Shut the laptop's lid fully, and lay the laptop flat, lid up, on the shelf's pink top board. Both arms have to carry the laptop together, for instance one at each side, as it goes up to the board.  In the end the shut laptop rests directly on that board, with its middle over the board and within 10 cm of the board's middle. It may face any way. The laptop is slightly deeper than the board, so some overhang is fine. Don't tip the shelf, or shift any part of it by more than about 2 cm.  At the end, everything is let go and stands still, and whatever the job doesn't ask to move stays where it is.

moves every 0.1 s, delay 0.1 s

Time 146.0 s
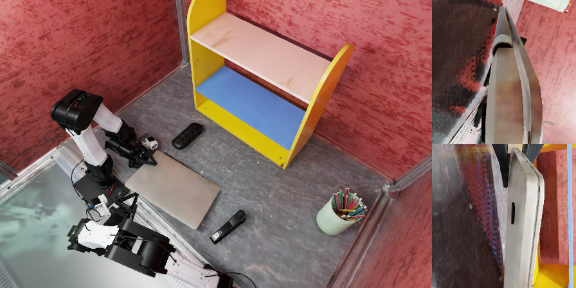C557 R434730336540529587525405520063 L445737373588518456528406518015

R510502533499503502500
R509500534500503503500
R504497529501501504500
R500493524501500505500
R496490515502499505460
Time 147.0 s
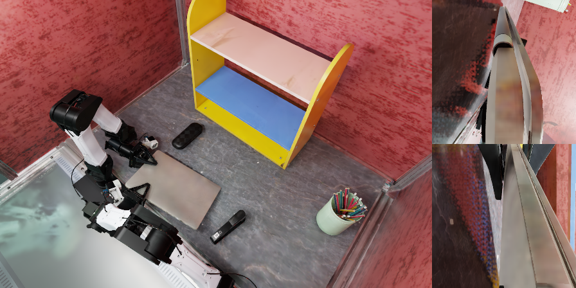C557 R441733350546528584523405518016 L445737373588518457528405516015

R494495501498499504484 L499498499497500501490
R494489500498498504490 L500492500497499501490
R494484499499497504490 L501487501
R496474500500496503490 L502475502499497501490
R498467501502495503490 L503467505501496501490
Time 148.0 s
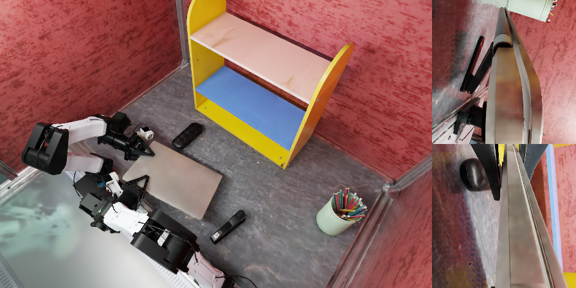C557 R444716351539528588528406517015 L445720374591521464528405517015

R495488502502497499490 L504488508
R494495501 L503495507
R493497501 L503496507
R493496500 L503497506
R493496500 L503496506
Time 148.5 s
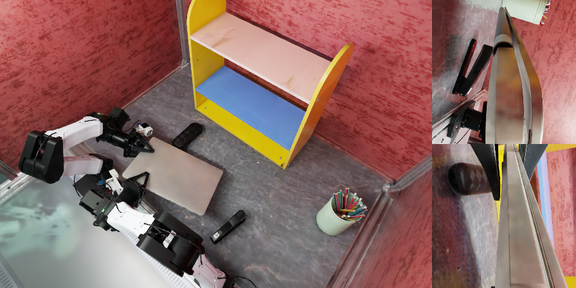C557 R444713352538526589528405516015 L446716375592521466527405516015

R493496500 L503497506
R493496500 L503497506
R497488503 L504487507502499502490
R500480507501499499490 L504477508503498501490
R503463508503497498490 L505459511505496501490
R504452509505495498490 L506447512507494501490
R504444509506492498490 L507438514508492501490
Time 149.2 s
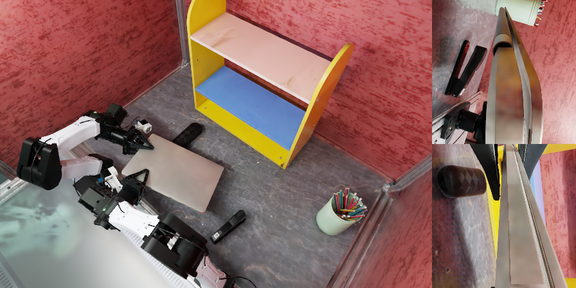C557 R445706353537524590527405515015 L446710376592520468526405515015

R504443510506491498490 L507437515508491501490
R505441511506491497490 L508435516508490500490
R506440513506490496490 L509433518509490499490
R507437514507489495490 L509430518510489497490
R508435514507488493490 L509428518510487496490
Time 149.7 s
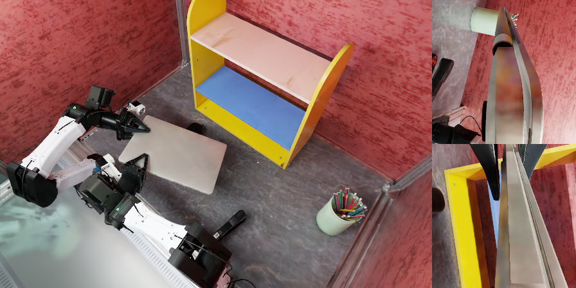C557 R449685355529517594524403510015 L448686378595521478523403510015

R510433515507486491490 L511426518510486494490
R512431515508485490490 L512424519510484493490
R517430518508483488490 L514423521510482491490
R519428520508482486490 L516421523511480489490
R523430523507480484490 L519423525511479487490
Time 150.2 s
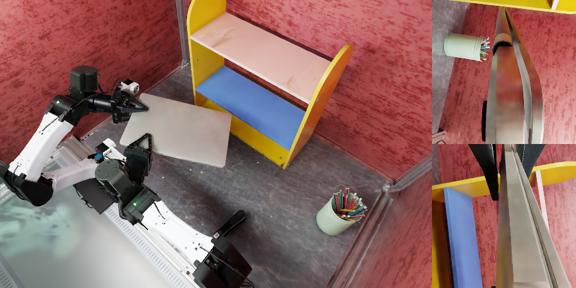C557 R455663360517508598519402505015 L451663383598518492518402506015

R526431524507479482490 L521425525511477485490
R527438524507478482490 L522433525511476484490
R527443524508477483490 L522438525511476484490
R525448523509477484490 L521443525512476484490
R524451522510478485490 L521446525513477485490
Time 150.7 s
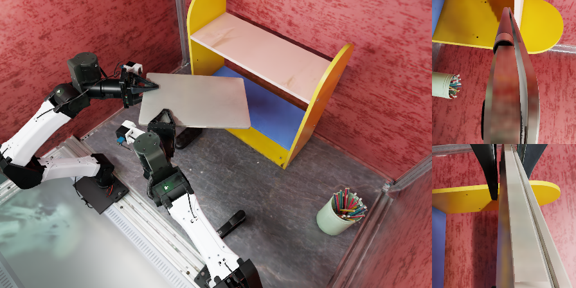C557 R470647369498508600509401508015 L462648390599512511511401510015

R512457516511482486490 L514451519514481486490
R512459516512482486490 L514452519516481486490
R515459518514482486490 L515452520517481486490
R513460518515483487490 L514452521519482486490
R519460524517484487490 L517450524519481486490
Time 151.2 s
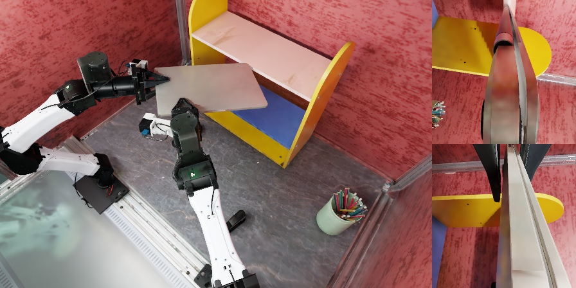C557 R482643374482513597505401515015 L470645394596511525508401514015

R523460526518484488490 L520452526519479486490
R519461524518485489490 L517455525518480487490
R522463526518485490490 L518455525519479487490
R523465527518484491490 L521460526518479489490
R523466528518484492490 L521462527518478490490
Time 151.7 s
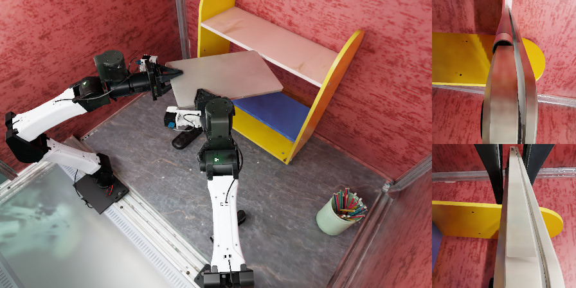C557 R493641379468515594501401516015 L479642398593509534504401514015

R532467534520487492490 L527461533519476490490
R542469540522490492490 L535464540520474491490
R551472546523494492490 L543468546521473491490
R548476546524501490490 L541472547521474491490
R558482554524506488490 L550479553521473492490
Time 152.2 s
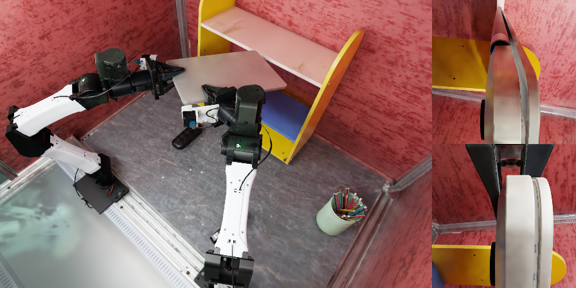C557 R495636378441514579505402521015 L481638396591511539504401516015

R500500500500500500490 L500500500500500500490
R500500500500500500490 L500500500500500500490
R506502501501507499490 L504498500
R510492505506507497490 L504486503508498496490
R509482506512506494490 L503474506514497493490
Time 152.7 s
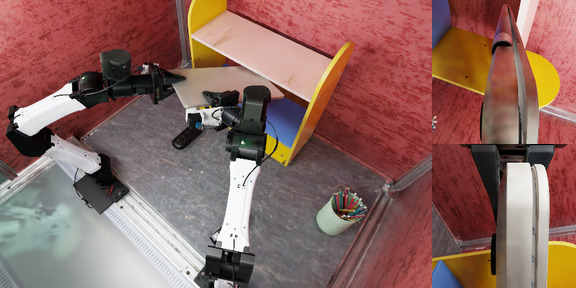C557 R495642377435519574510406533015 L481646394591524534513406532015

R509478507515506492490 L503469506517497491490
R509477507516506492490 L503467507518497491490
R509476507516506492490 L503466507518497491490
R509476507516506492490 L503466507518497490490
R509475507517506491490 L503465507519496490490
R509475507517506491490 L503465507519496490490
R506477503517506491490 L500467503519496490490
R503478499517506491490 L498468499519496490490
